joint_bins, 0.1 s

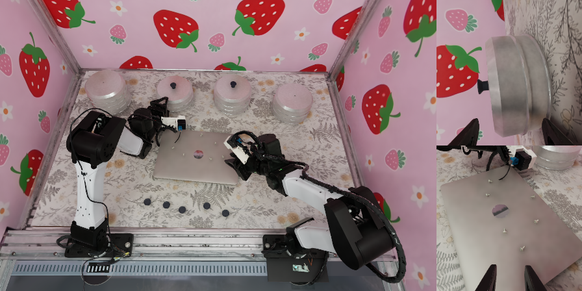R joints 26 73 26 8 -24 -19, 268 -104 87, 47 67 -58, 82 -57 0, 30. L joints -17 130 55 62 1 91, 522 149 48, 93 -29 -22, -20 8 -98, 66. Camera -144 -49 891, 50 -1 -87, 0 -100 2

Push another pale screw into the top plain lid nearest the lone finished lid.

130 147 128 152 124 129 82 130 121 120 125 128 128 183
